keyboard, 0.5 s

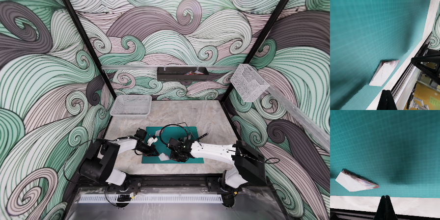R 67 758 208, -21 98 7, 95 22 -22, 0. L -52 759 227, 76 63 -18, 62 -78 -12, 0. Camera 800, 0 76 65, 100 0 0

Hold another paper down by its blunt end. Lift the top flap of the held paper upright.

R> f1
